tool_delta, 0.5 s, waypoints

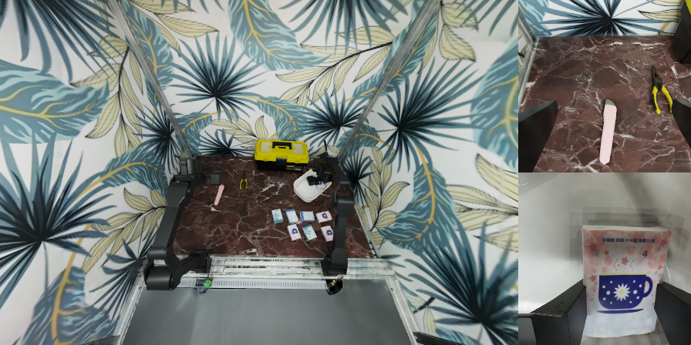R 415 866 577, 11 99 7, 98 -12 18, 42. L -255 605 454, 3 64 76, 100 -2 -3, 86. Camera 891, 1 79 61, 100 -1 0

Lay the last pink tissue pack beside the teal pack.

R501501489500500500499 L500500500500500500500
